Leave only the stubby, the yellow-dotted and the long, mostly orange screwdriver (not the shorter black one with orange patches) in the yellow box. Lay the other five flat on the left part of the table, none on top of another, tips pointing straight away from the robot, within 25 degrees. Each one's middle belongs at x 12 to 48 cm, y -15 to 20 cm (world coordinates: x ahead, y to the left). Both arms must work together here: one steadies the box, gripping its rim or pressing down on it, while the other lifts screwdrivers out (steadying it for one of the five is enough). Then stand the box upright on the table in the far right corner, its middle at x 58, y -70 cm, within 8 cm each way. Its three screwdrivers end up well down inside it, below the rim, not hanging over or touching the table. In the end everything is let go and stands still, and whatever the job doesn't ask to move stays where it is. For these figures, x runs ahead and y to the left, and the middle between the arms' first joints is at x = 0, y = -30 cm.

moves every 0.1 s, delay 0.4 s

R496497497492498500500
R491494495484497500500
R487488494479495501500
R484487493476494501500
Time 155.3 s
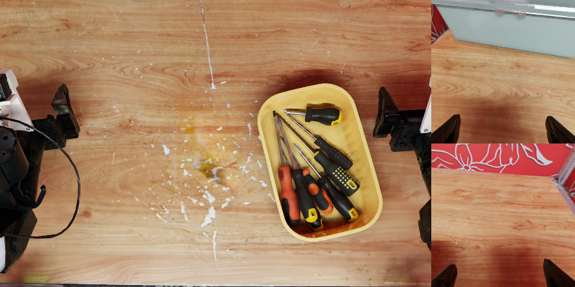C580 R580671304498542591600495505093 L426672301489545589599499513094

R482500485471494501500
R481510478467494501500
R480512475467494501488
R480510475467494501488
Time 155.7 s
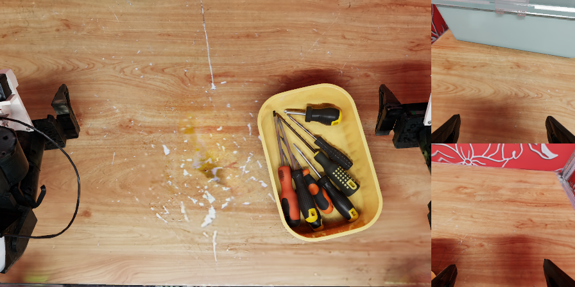C580 R578667305496551586600496507093 L426672301489545589599499513094

R479511475467494501481
R478511474467494501487
R478510473468494501482
R478508473468495501488
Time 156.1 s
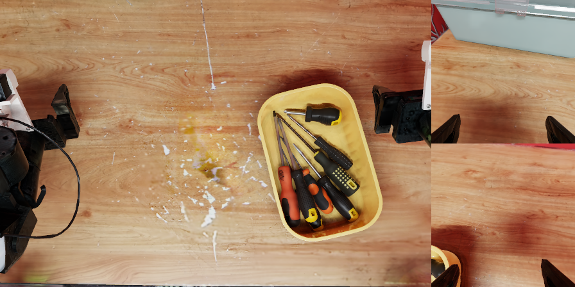C580 R573665303491571570599500513085 L426672301489545589599499513094

R479508473470496502482
R481507475474497502488
R484506476477497502494
R488504480483498501500
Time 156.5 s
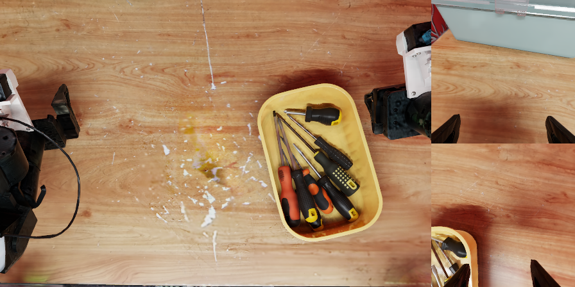C580 R566666299487588546598504520062 L426672301489545589599499513094

R489502484485499501488
R490501485486499501488
R489500487486499502493
R489501488486499502500
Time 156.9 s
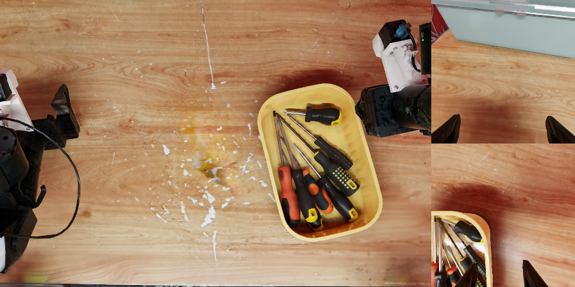C580 R561668295485596525597509522047 L426672301489545589599499513094

R489500487486498502500
R491500488489499501500
R493499489492499501500
R495499491494500501500
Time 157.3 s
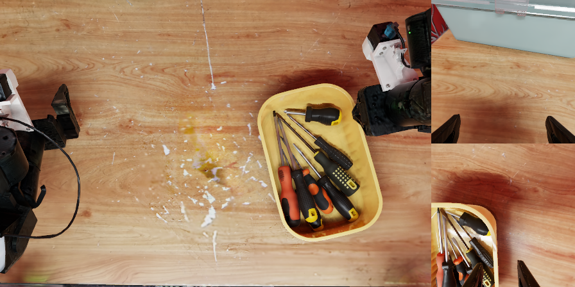C580 R559669292485598514597512523036 L426672301489545589599499513094

R496498493496500501500
R496498495496500501500
R496498495497500501500
R497498496497500501500
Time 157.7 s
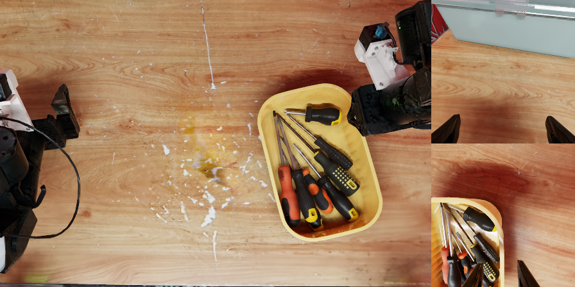C580 R558669291485599506596513523036 L426672301489545589599499513094

R498499497
hold
hold
hold
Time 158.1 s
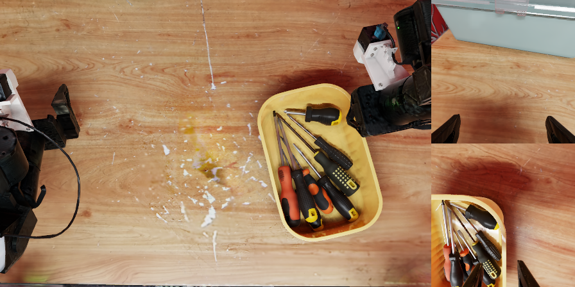C580 R557669290484599505596514523036 L426672301489545589599499513094

hold
hold
hold
R498509503501496500500
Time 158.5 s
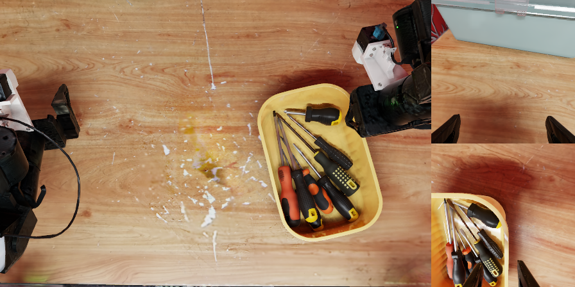C580 R556669290484599503596515523036 L426672301489545589599499513094

R495518505501492500500
R495522504500493500493
R495523503500494500493
R497521501501496500494
R497520501
R498516500501498500494
R499513500501498500495
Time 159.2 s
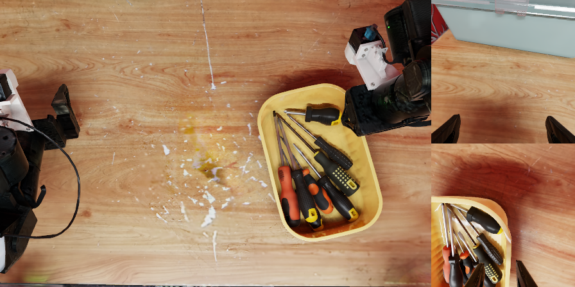C580 R555672291484599501595515526031 L426672301489545589599499513094

R500509500501499500489
R500507498500499500491
R500506497500499500495
R500506496
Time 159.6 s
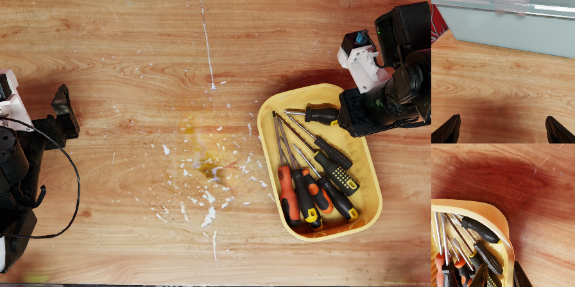C580 R554676291484599502595515528024 L426672301489545589599499513094

R500506496
R500505497
R500502499500499500485
R500501500500499500485
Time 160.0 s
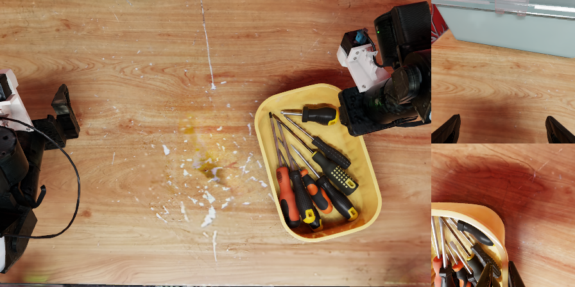C580 R554677292483599503595515528015 L426672301489545588599499513094

hold
hold
hold
R496495498500507500496 L508496498495506502500
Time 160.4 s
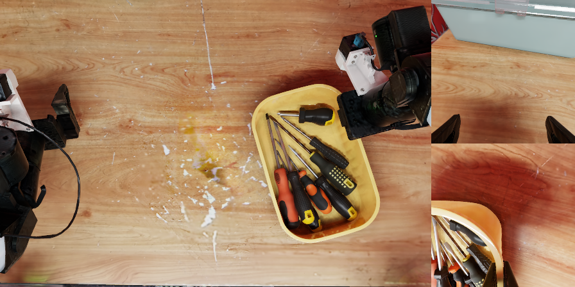C580 R554678291484599502595515528005 L426672301489545588599499513094

R492490497500515501496 L516492496490511505500
R487487495500522501496 L523486495487516507500
R484484494500528501496 L529484496486519508500
R483483494501532501496 L529493491482520509500
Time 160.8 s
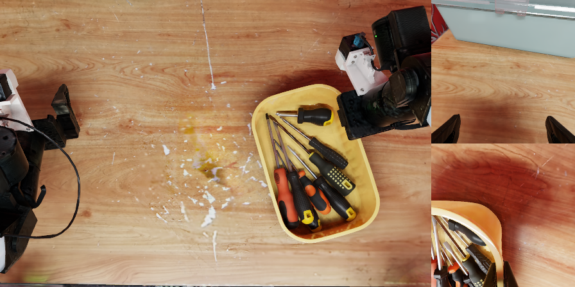C580 R554678291484599502595515528005 L426673301489546588599499513094

R483483495502534501496 L529502487479520510500
R483483496502535501496 L530503485478521510500
R484484497503536502496 L530501485479521510500
R483485498503536502496 L531499485480521510491
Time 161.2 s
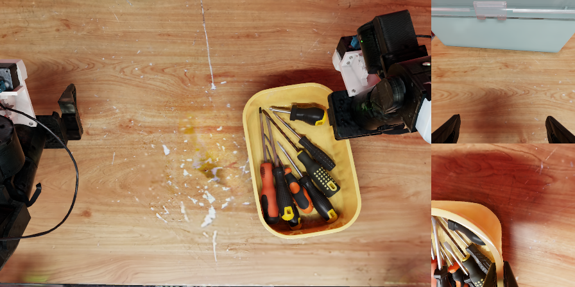C580 R550678290485599503598515514005 L432667301498553585600504500094

R483486499504536502496 L531501484480520510491
R480486499505537502496 L531505483480520510488
R478486499505537502496 L530505482480520510492
R475486499505537502496 L530505482480520510489
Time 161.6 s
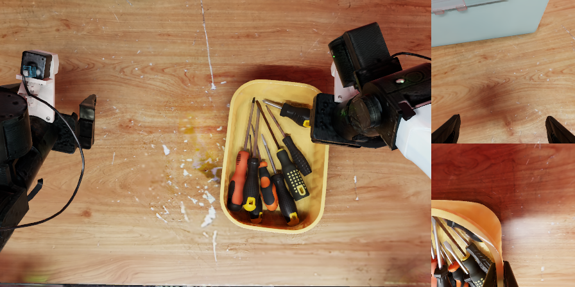C580 R544678286488599505598513487005 L441665299508567574597511479092

R474486501506537501496 L531503483480520509493
R474486502506537501496 L531504482481520509489
R475485505506537501496 L531505481481520509493
R476487508507538501496 L531506480481520510489
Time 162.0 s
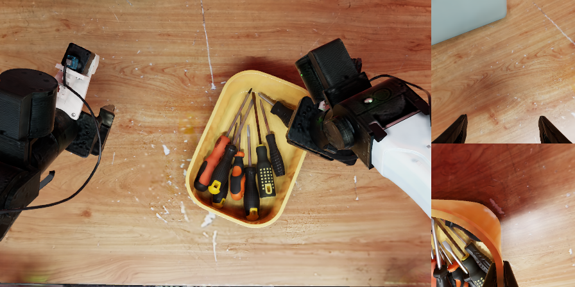C580 R536678283491599507591511460005 L452664297515580558590514458076

R477489510507538500496 L530505481481519509493
R486489512507530500496 L519504485486514507500
R490492513507522500496 L515503485486512506493
R495495512507516499496 L513503485487512506493
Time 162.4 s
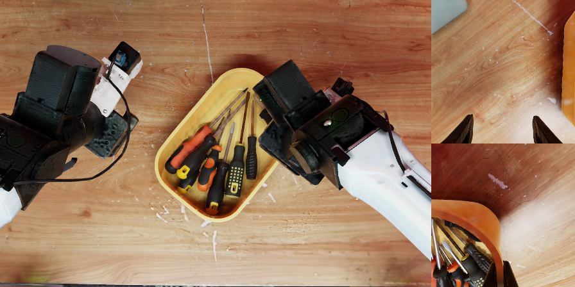C580 R527677279494599509576510436005 L463665294517590541578513439063

R494496512506513499496 L517502487487512506500
R496496513506511498496 L513502488490510504500
R497497513506508498496 L509502488491508504493
R499498512506506498496 L507502489492507504493
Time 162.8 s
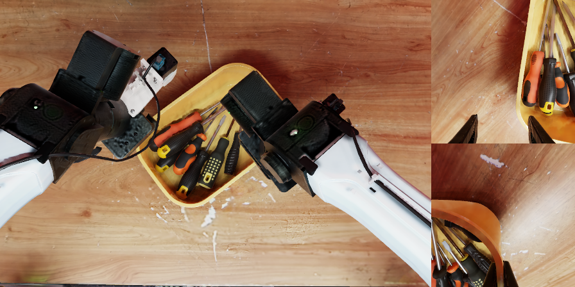C580 R521677278496599510561510421005 L470666292515595526568509427053

R499499511505505498496 L509501491492507503500
R499500511505505498496 L510501491492508503500
R499501510505505498496 L509501491492507503500
R498503509505505498496 L509501491492507503500
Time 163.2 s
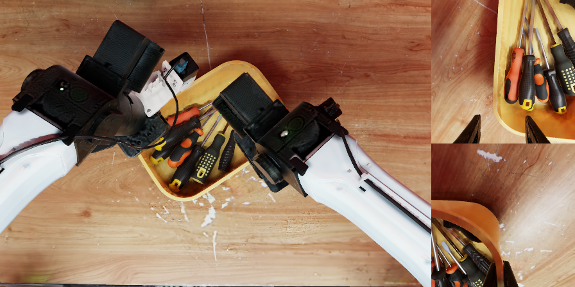C580 R519678278497599511556511418005 L474666290513598517561506421046

R498503509505504498496 L507501491493506502500
R498503510505504497496 L504501492494504502500
R499503510504503497496 L501500492495503501500
R499503510504503497496 L501500494496502501500
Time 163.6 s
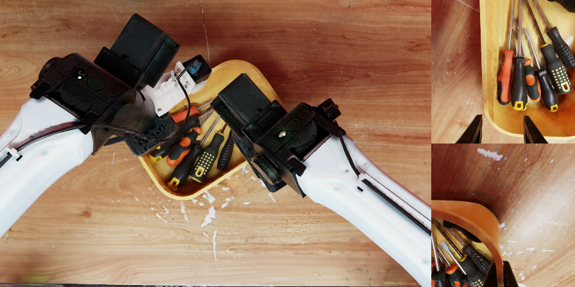C580 R519678278497599511555511417005 L477667289512599512556503417044

R500503509504503498496 L501500495497502501500
R501503509504503498496 L502500496497502500500
R501503509504503497496 L502500496
R501503509504503498496 L501500497
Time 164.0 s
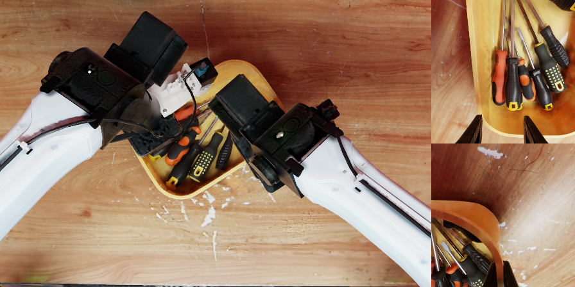C580 R518678278497599512555511417005 L478667288511599509554501416044

R502503508504503498496 L500500498
R503503507504503498496
R503503507504503498496
R503503507503502498496
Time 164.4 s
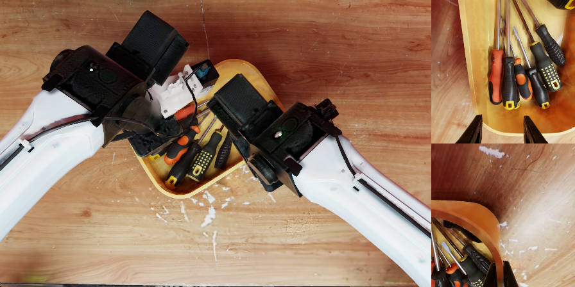C580 R518678278497599512554512417005 L479667287511599506553500415044

R504503506503502498496
R504503505502501498496
R504503503
R504503502
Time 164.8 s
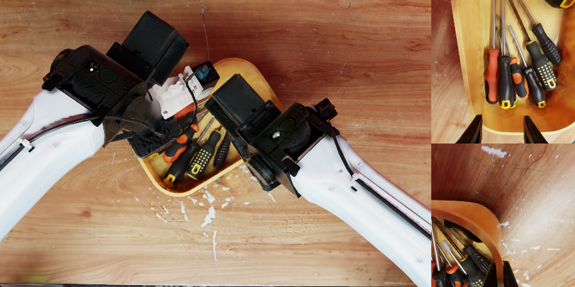C580 R517678279497599513554513417005 L479667287511599505552499415044

R504503501
R504503501
R503503500
R503503500
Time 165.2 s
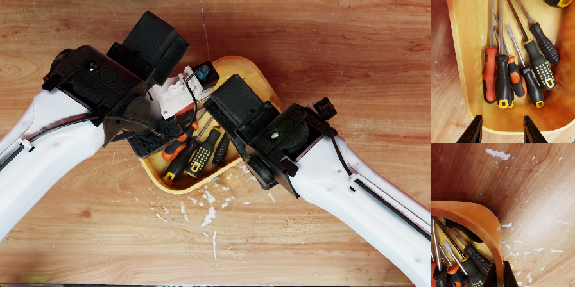C580 R517678280498599515553514417005 L479667287511599505552499415044

R503503500
R504503500
R504503500
R504503500
R504503500
R504503500 L499512500500499500500
R504503499 L498524501500497500500
R504503499 L497534500500496501500
R504503499 L496539499499496501500
R504503499 L499534501500496500500
R504503499 L500527504502497500500
R504503499 L502524505502498499500
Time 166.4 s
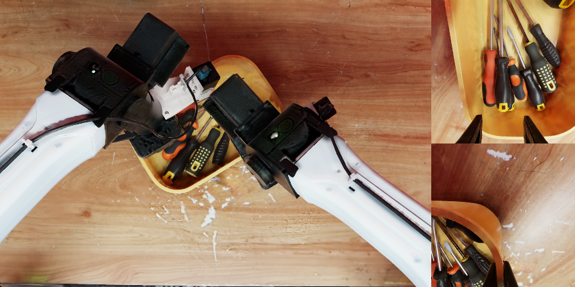C580 R517678280498599516553515417005 L479669287511599506553499415044

R504503499 L501523504
R504503499 L500518500
R504503499 L501514496
R504503499 L500514496500498501483
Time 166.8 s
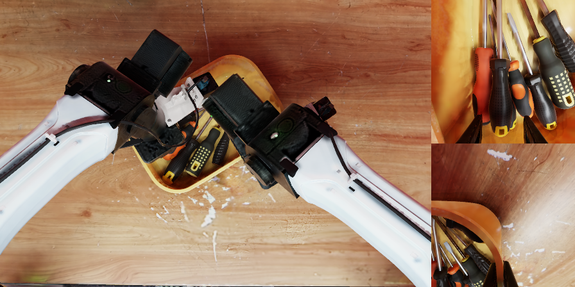C580 R517678280498599516553515417005 L479679287510599505554498416044

R504503499 L499514496500498501483
R504503499 L500514493498499501490
R504502498 L498513492
R504502498 L496512493498499501500
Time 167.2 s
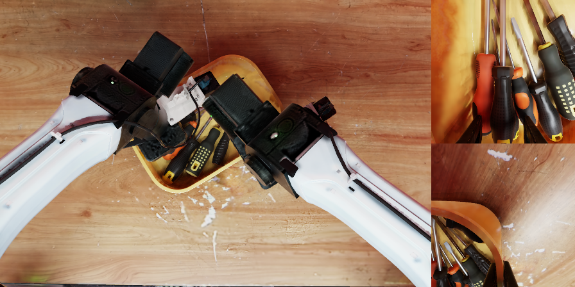C580 R517678280498599516553515417005 L479681288511599507555500416040

R504502498 L496512494498499501500
R504502498 L496512494
R504502498 L496512493497499502500
R504502498 L496512493497499502500
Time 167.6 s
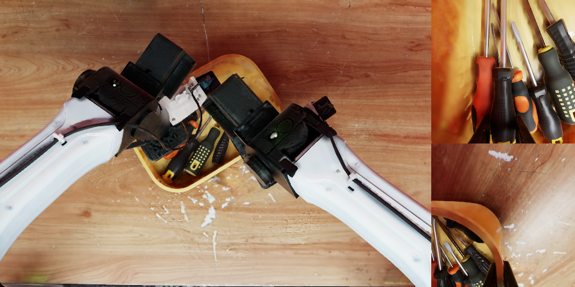C580 R517679281498599516553515417005 L480681288511599508555501416027

R504502498 L496512493497499502473
R504502498 L496512493497499502473
R504502498 L496512493497499502474
R504502498 L496511493497499502474
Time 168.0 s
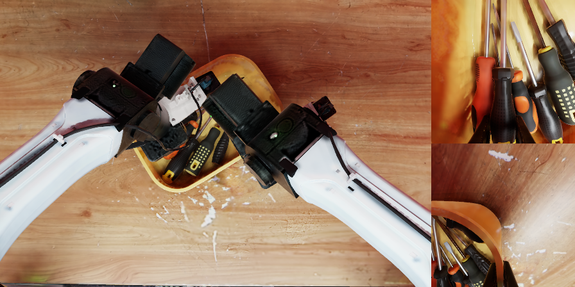C580 R517679281498599516553515417005 L480681288512599508555501416027

R504502498 L496511493497499502474
R504502498 L497504494497500502490
R504502498 L498496495497500502490
R504502498 L499485495499500499490
R504502498 L500473497501500496490
R504502498 L502457498505500491490
R504502498 L503440499508500487490
R504502498 L505444501509500488490
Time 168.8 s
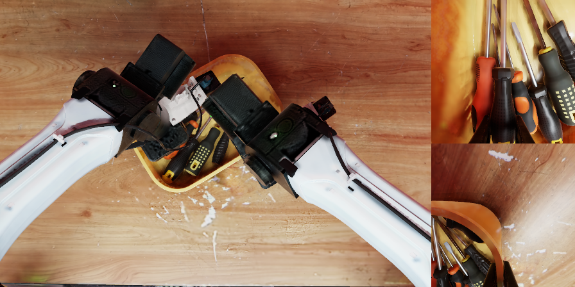C580 R517679281498599516553515417005 L480681289512599509555501417026

R504502498 L504458503507500490490
R504502498 L501476504504500494490
R504502498 L500484504503499496490
R504502498 L500484505503499497490
